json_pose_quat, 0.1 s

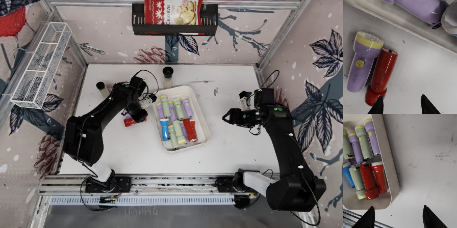R 259 -250 185, 33 40 -86, 0 -91 -42, 60. L 307 174 106, 4 -8 -100, -76 -66 2, 45. Camera -90 32 911, 46 -2 -89, 0 -100 2
{"right": {"position": [0.259, -0.250, 0.185], "rotation": [0.212, -0.963, 0.036, -0.163], "gripper": 0.060}, "left": {"position": [0.307, 0.174, 0.106], "rotation": [0.029, 0.909, -0.414, 0.037], "gripper": 0.045}}

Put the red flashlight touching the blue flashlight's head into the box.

{"right": {"position": [0.259, -0.249, 0.185], "rotation": [0.213, -0.963, 0.036, -0.163]}, "left": {"position": [0.318, 0.210, 0.098], "rotation": [0.052, 0.819, -0.566, 0.071], "gripper": 0.044}}
